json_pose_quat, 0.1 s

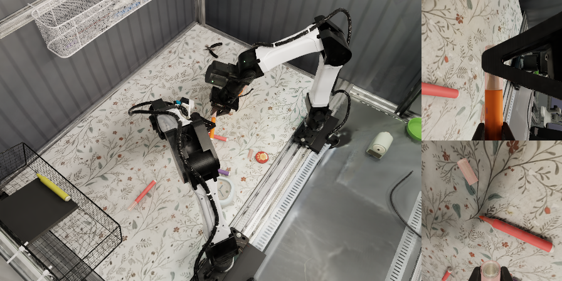R 298 -74 112, 32 25 -91, -80 -45 -40, 14. L 275 -17 113, -41 -79 -45, -41 -29 87, 15. Camera -95 497 998, 32 -44 -84, -81 -59 0
{"right": {"position": [0.298, -0.074, 0.112], "rotation": [0.192, -0.847, 0.489, -0.075], "gripper": 0.014}, "left": {"position": [0.275, -0.017, 0.113], "rotation": [0.519, 0.800, -0.294, -0.063], "gripper": 0.015}}

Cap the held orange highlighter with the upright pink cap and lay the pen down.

{"right": {"position": [0.302, -0.077, 0.115], "rotation": [0.193, -0.847, 0.487, -0.085], "gripper": 0.000}, "left": {"position": [0.278, -0.016, 0.117], "rotation": [0.526, 0.795, -0.296, -0.058], "gripper": 0.031}}
